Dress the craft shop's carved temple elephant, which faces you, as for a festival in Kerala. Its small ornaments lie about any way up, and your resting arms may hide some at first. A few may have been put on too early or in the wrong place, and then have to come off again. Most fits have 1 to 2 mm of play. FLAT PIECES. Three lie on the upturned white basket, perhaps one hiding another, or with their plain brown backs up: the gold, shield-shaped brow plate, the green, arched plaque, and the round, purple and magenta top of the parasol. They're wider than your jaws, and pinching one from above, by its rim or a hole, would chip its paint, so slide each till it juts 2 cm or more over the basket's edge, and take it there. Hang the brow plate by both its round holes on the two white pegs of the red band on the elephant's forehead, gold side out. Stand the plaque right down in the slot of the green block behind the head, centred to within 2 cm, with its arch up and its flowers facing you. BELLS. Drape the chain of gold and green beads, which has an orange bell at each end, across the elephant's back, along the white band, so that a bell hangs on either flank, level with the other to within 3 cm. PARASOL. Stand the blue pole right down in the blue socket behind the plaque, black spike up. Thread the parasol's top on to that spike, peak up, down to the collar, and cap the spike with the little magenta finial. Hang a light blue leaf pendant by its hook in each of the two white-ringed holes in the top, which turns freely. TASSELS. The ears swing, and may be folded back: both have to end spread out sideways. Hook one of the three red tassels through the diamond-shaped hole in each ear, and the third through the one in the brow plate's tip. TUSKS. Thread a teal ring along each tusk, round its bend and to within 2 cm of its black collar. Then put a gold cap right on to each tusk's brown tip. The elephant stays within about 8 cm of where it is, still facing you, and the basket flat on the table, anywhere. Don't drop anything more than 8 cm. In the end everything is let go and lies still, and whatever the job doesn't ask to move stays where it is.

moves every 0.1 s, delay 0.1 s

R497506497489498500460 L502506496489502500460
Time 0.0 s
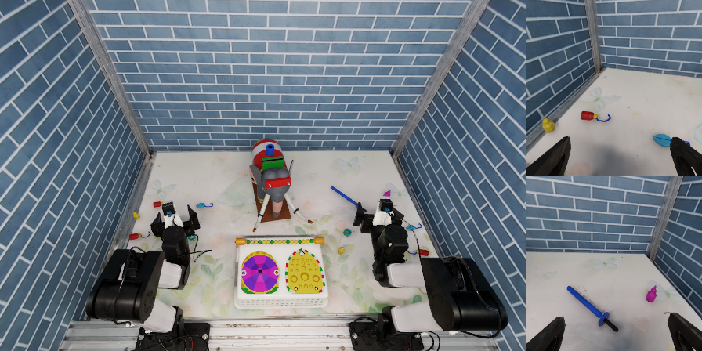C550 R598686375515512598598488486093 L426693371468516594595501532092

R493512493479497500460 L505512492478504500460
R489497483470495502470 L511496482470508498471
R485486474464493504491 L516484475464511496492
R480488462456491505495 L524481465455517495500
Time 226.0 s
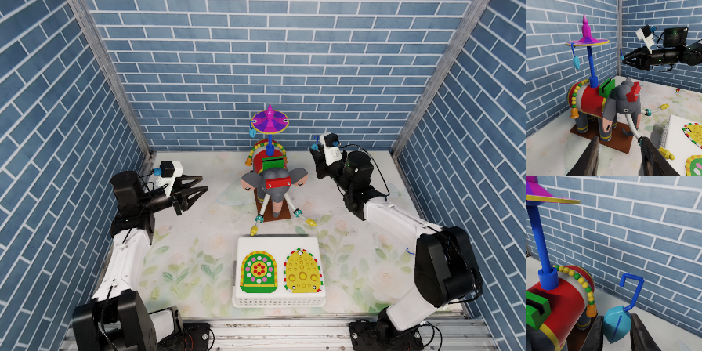C550 R539646409453504588586479547023 L460646364587506548548499412039

R461450520526496501500
R470463518517499502500
R479467513513500503500
R485469510512500503500
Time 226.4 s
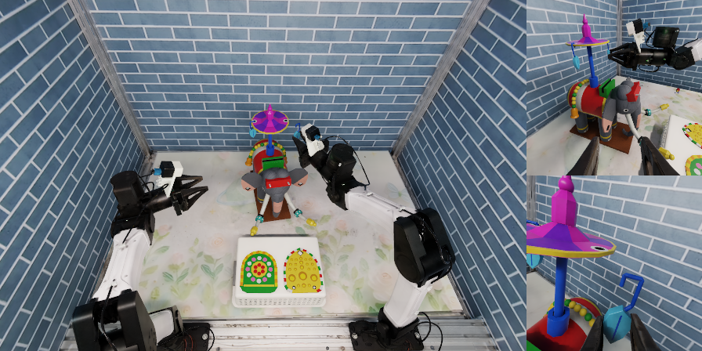C550 R527641415448494585583473549023 L460646364587506548548499412039

R492472507511501503500
R495473504510501503500
R497474503510501503500
R498473502510501503500
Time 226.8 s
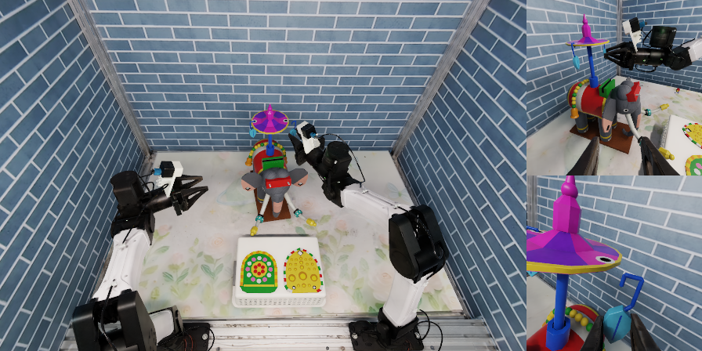C550 R526641416447493585583473549023 L460646364587506548548499412039

R498473502510501503500
R498473502510501503500
R498476502509501503500
R499484500506501502500
R500492500503501501500
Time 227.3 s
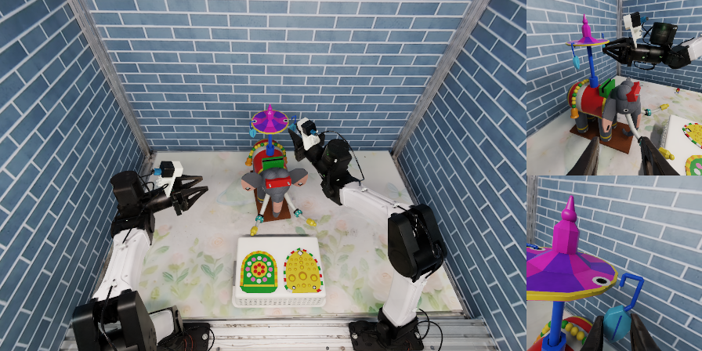C550 R525634416448485584584471546023 L460646364587506548548499412039

hold
hold
hold
hold
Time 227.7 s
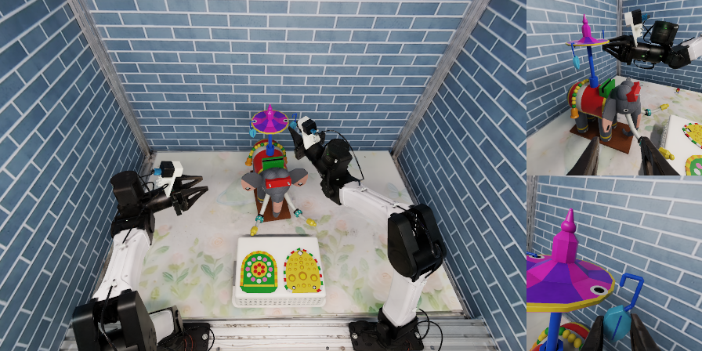C550 R525634416449484584584470545023 L460646364587506548548499412039

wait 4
R501499500499503499500
R502496500498505499500
R503494499498507499500
R502496499498506499500
R501498499498504499500
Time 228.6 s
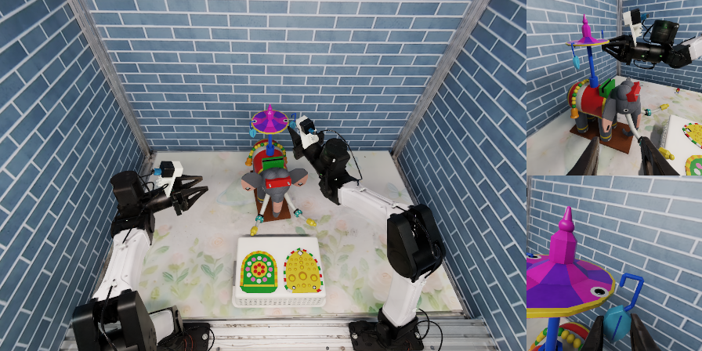C550 R524634417452486587586470542023 L460646364587506548548499412039

R500499499
R499499500
R497501500
R496502501499499500500
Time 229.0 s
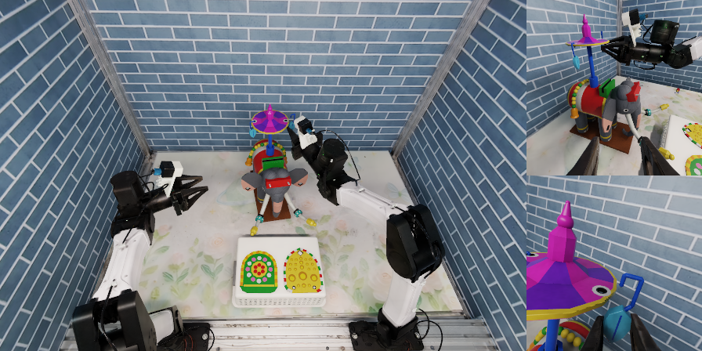C550 R524634417454487588586471541023 L460646364587506548548499412039

R494503501
R493503501
R493502499
R493502499500500500500
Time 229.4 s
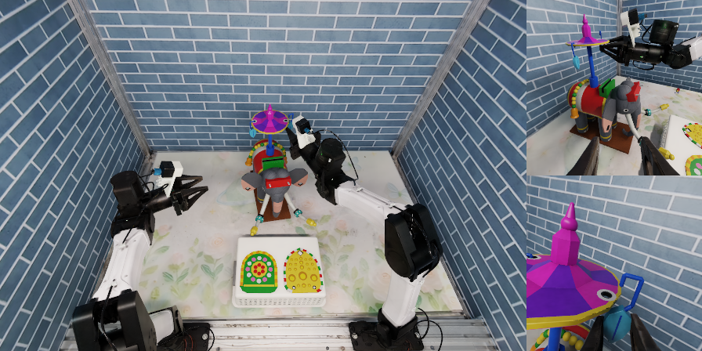C550 R522634417453486587586471542023 L460646364587506548548499412039

R494503499
R497506501
R499507501500500500500
R501505501
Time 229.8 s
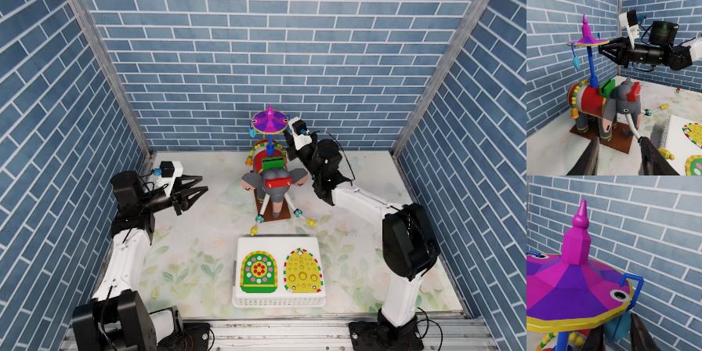C550 R520636417453487587586471542023 L460646364587506548548499412039

R502503500
R502502500
R502502500
R502502500
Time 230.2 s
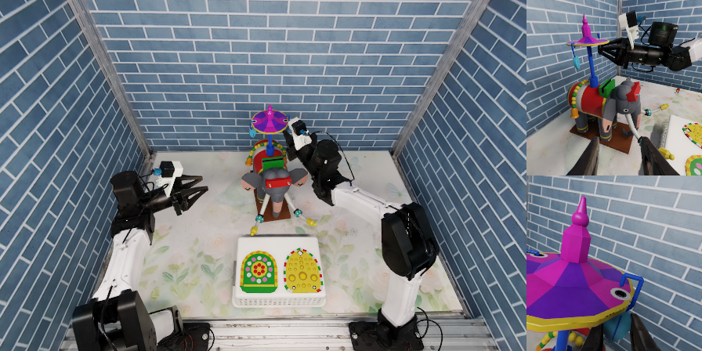C550 R520636417453487587586471542023 L460646364587506548548499412039

R502503500
R502503500
R501504500
R500505499
R500505500
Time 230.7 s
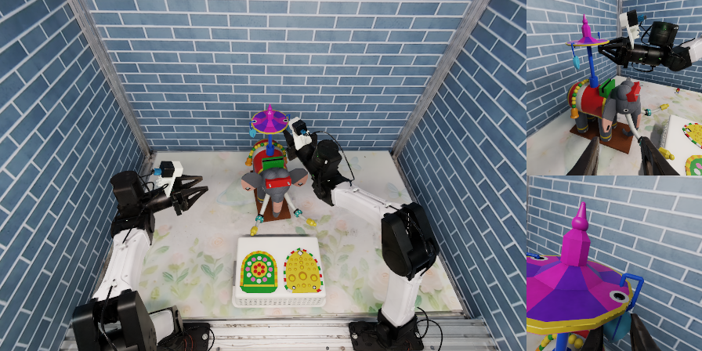C550 R520635417453486587586471541023 L460646364587506548548499412039

R500505500
R501502500
hold
hold
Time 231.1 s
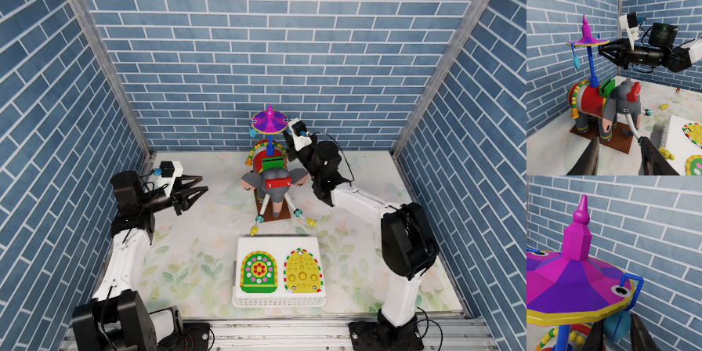C550 R520637417453487587586471542023 L460646364587506548548499412039

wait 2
R502500501500498500500
R505501503500496500500
R505501503500495501500
R505502503500497501500
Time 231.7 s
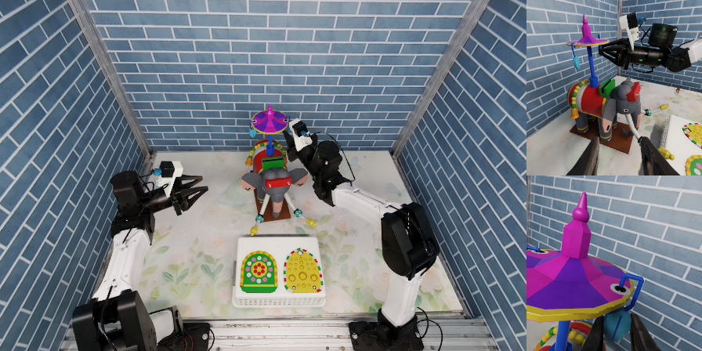C550 R522637417452487587585470543023 L460646364587506548548499412039

R501504501499497501500
R499506500
R499507500
R500508501
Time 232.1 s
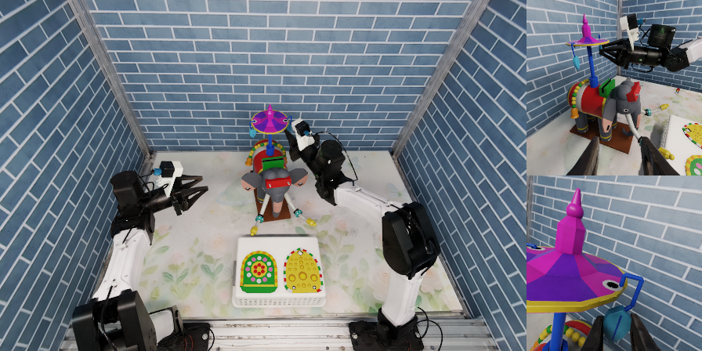C550 R522637417450486586585470544023 L460646364587506548548499412039

R500511501
R497509500499500500500
R495506499
R495505499
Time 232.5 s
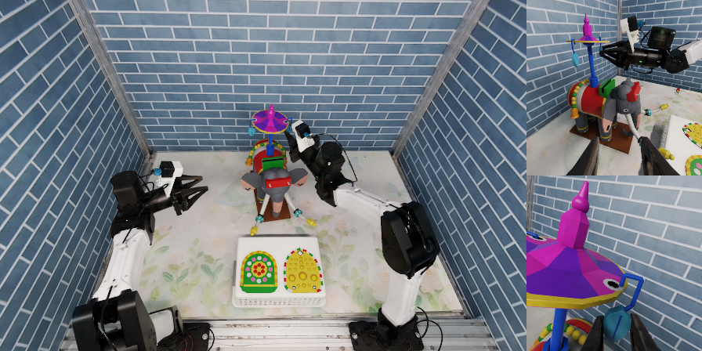C550 R522638417450486586585470544023 L460646364587506548548499412039

R497505500
R496505500
R496505500
R496505500
R497505500
R498505500
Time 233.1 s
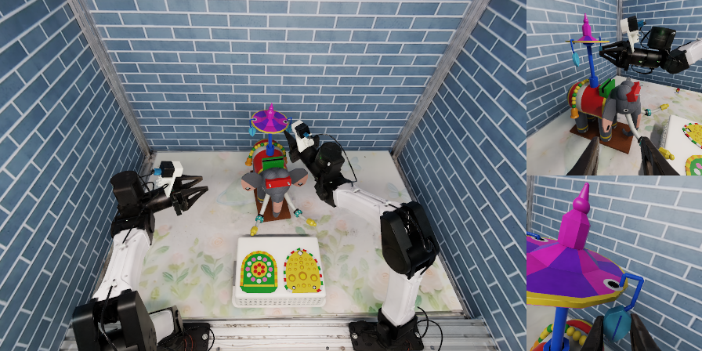C550 R522638417451485586585470544023 L460646364587506548548499412039

R498505500
R498505500
R499505500
R499505501
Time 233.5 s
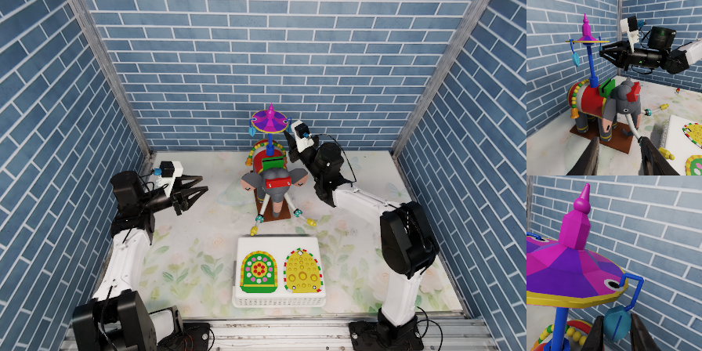C550 R522638417451485586585470543023 L460646364587506548548499412039

R499505501
R499505501
R499504501
R499504501
R499504501
R499504501
R499504500
R499504501
R499504500
R499504501
R499504500
R499504500
R499504500
R500504501
R499504501
R499503500
R499503500
R499504500
R500504501
R500503500
R499503500
R500503500
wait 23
R499498499
R499495499
R499492499501500500500
R499489498
R499486498
R500483498
R500480497
R500478496503500501500
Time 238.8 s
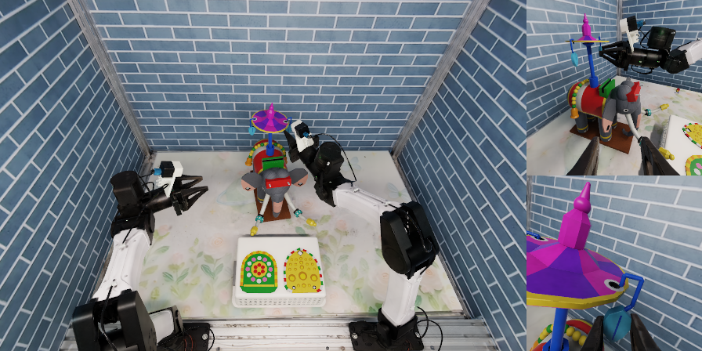C550 R522638418451486586585471544023 L460646364587506548548499413039

R500476495503500501500
R500473495504500501500
R500476496503499501500
R501478497502499502500
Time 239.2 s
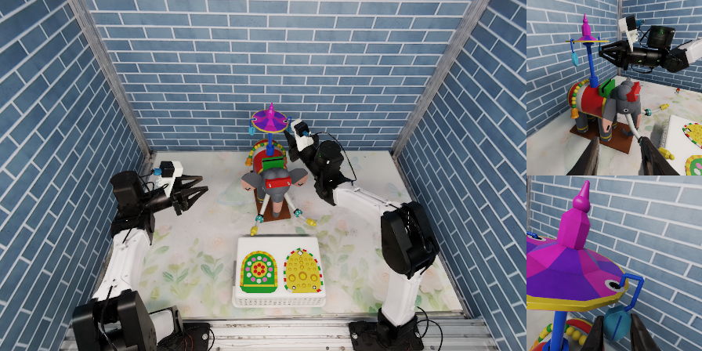C550 R522638418451488586585471544023 L460646364587506548548499413039

R501482496502498502500
R500484496502497502500
R500486496502497502500
R500488497502498502500
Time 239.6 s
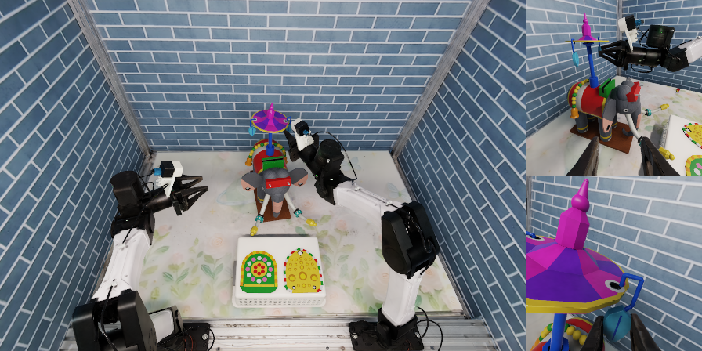C550 R522638418450489586584471545023 L460646364587506548548499413039

R500491497
R500491497
R500491497
R500493497
R500493497
R500493497
R500493497
R500493497
R500493498
R500493498
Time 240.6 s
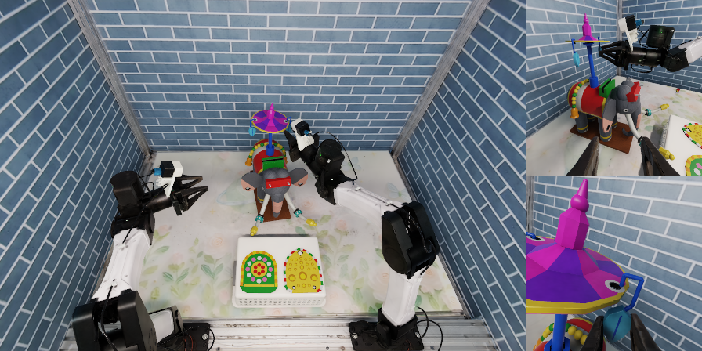C550 R522638418449488585584472546023 L460646364587506548548499413039

R500493498
R501493498
R500493498
R500491498
R501488498
R501485498
R503479499504502501500
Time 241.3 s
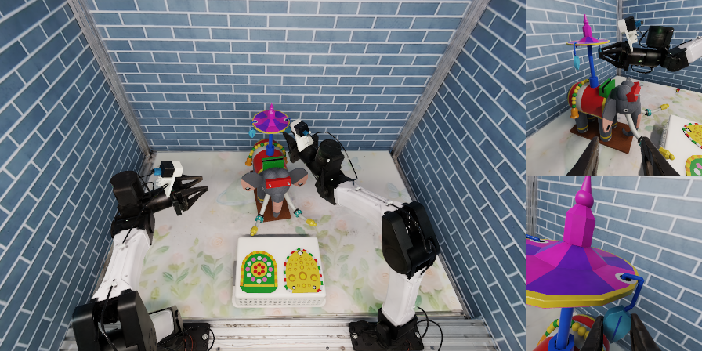C550 R521641417447492585583472549023 L460646364587506548548499413039

R504477500505502502500
R504480502505502503500
R504481502504502503500
R504483502505502502500
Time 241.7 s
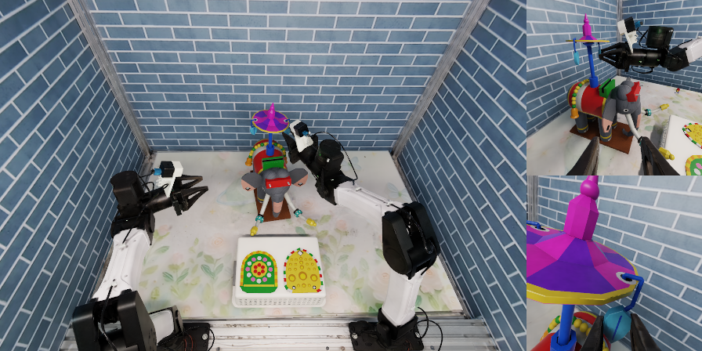C550 R521641417447493585583472549023 L460646364587506548548499413039

R504485502505502502500
R504485502505502502500
R504485502505502502500
R504485502505502502500
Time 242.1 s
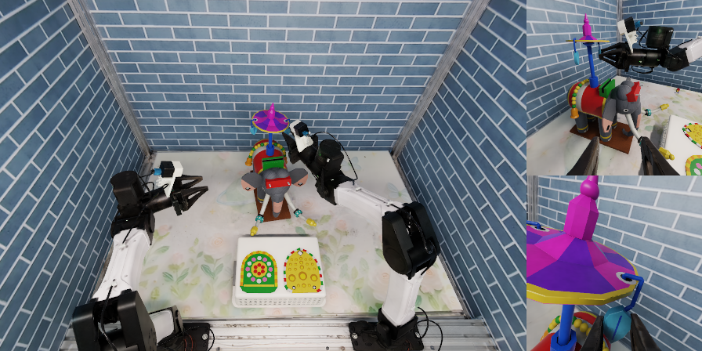C550 R521641417447493585583472549023 L460646364587506548548499413039

R504485502505502502500
R504485502505502502500
R504485502504502502500
R504485502504502503500
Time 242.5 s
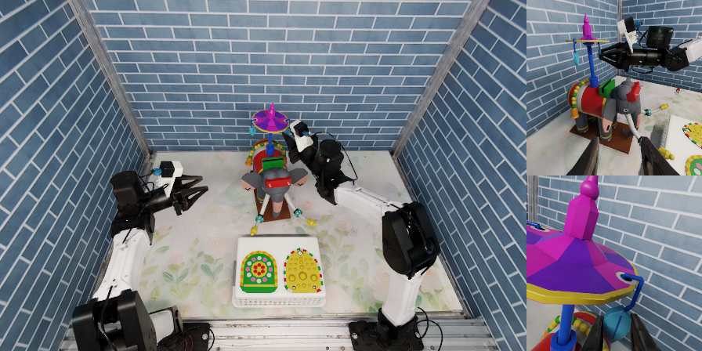C550 R521641417447493585583472549023 L460646364587506548548499413039

R504485502504502503500
R504486501504502502500
R503487501504502502500
R502490501503501502500
